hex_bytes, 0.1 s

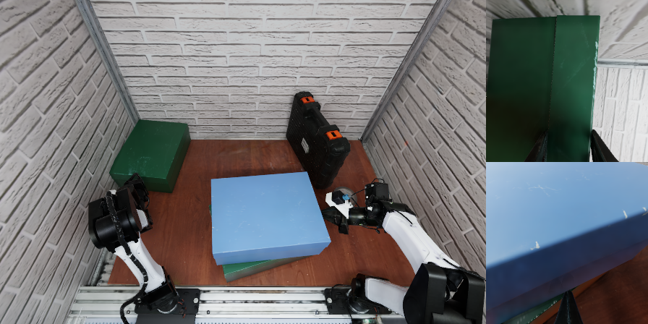R 267 713 354, -85 44 27, 31 1 95, 0. L -428 781 539, -32 22 92, -7 -98 20, 39. Camera 883, 1 78 63, 100 -1 0

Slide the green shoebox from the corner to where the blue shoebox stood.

800800800800800800FFF7DC7ED7AF8008297F7A80
